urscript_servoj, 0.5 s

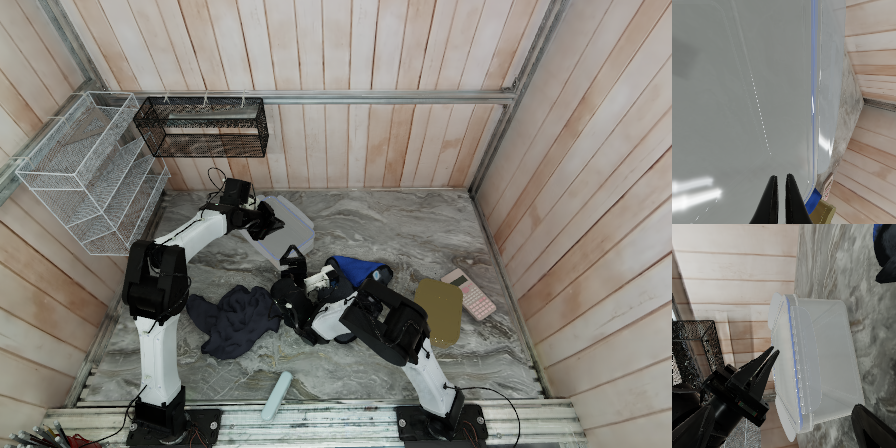R joints 57 121 60 46 50 102, 382 46 101, 98 10 -18, -18 -2 -98, 95. L joints -13 125 98 -25 30 -58, 521 99 97, 41 -60 -69, 38 -57 73, 7. Camera -122 -64 890, 63 -1 -78, -1 -100 0
servoj([0.9985, 2.1118, 1.0407, 0.7974, 0.8680, 1.7839]) # right
rq_move(3) # right
servoj([-0.2280, 2.1786, 1.7122, -0.4303, 0.5272, -1.0044]) # left
rq_move(235) # left

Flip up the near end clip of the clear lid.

servoj([0.9542, 2.1447, 1.0907, 0.7590, 0.8199, 1.7600]) # right
rq_move(0) # right
servoj([-0.2297, 2.1799, 1.7069, -0.4645, 0.5186, -0.9989]) # left
